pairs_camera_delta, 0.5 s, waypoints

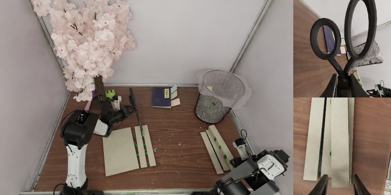R 446 320 828, -14 22 97, 97 -16 18, 39. L -76 64 995, 77 -37 51, 37 -40 -84, 22. Camera 888, 2 -66 -75

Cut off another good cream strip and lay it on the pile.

R: position x=+2 y=-1 z=+0 rotation rx=+0.0 ry=+0.5 rz=+0.1 grip=-1 | L: grip=-22
